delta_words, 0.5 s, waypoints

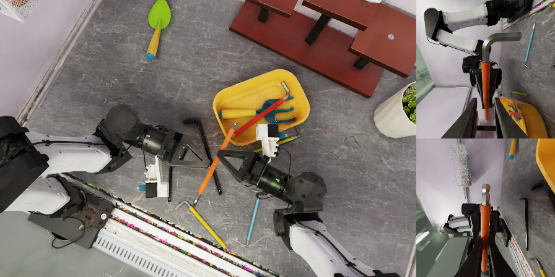R 36 591 83, -89 1 46, 0 100 -3, 11. L -8 589 69, 92 1 -39, -2 100 -1, 31. Camera 752, 1 98 20, 100 -1 0

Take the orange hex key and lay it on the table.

R right 60 down 20 near 40 tipnear 8 cw 15 tipright 18 close 11 L left 14 down 18 near 6 tipnear 7 ccw 6 tipleft 16 open 6
